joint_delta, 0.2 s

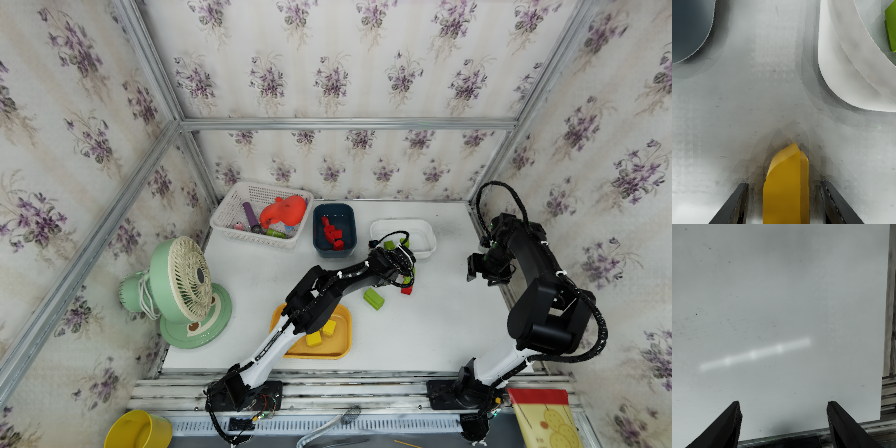R joints -19 98 82 -75 2 -1, 289 -396 126, -1 0 -100, -27 -96 1, 57. L joints -55 140 115 -49 -25 -58, 370 -84 20, 50 6 -87, 13 -99 0, 45. Camera -123 64 889, 64 -1 -77, -1 -100 1

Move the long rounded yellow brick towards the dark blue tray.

R500500500500500500501 L500500500500501500499
